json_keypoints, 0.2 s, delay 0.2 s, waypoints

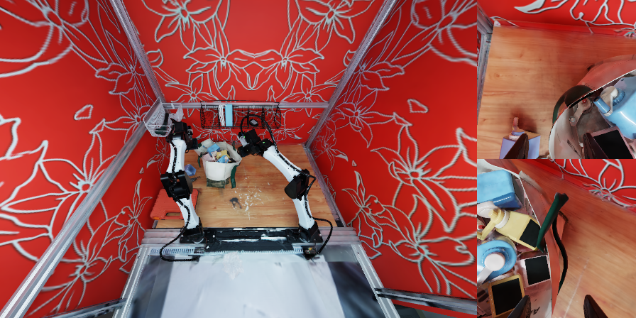R 461 53 228, 53 43 -73, 56 -83 -8, 44. L 499 377 237, 58 -2 -81, 6 -100 6, 46. Camera -149 80 879, 64 -1 -77, -1 -100 1
{"right": {"points": [396.7, 1.5, 315.6, 442.8, 79.5, 230.6, 478.7, 26.3, 225.6]}, "left": {"points": [428.7, 378.9, 334.2, 500.7, 343.9, 238.9, 496.9, 409.6, 234.7]}}

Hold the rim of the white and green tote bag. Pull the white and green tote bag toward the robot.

{"right": {"points": [410.4, 24.8, 276.9, 470.0, 85.4, 191.5, 481.2, 68.9, 190.0]}, "left": {"points": [444.7, 377.3, 291.8, 516.3, 363.4, 196.0, 515.6, 383.4, 194.7]}}
